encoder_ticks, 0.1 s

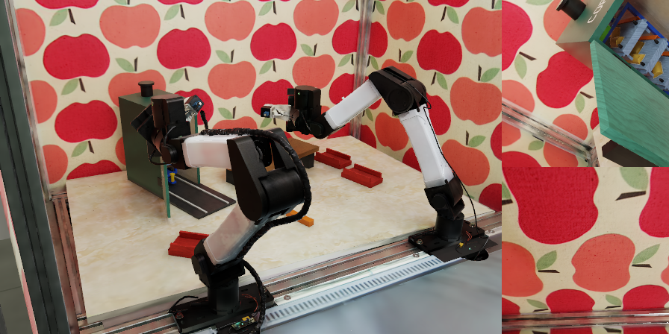R joints 25 119 77 43 46 -90, 559 -178 223, 93 -36 0, -1 0 100, 91. L joints 12 50 35 9 16 52, 342 326 278, 99 -8 -12, -14 -63 -76, 85. Camera -699 577 632, 83 -40 -40, -43 -90 0
2330,3405,2919,2541,2570,1022,91,2180,2622,2443,2148,2226,2644,85

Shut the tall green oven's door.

2330,3405,2919,2541,2570,1022,92,2290,2639,2385,2283,2444,2788,86
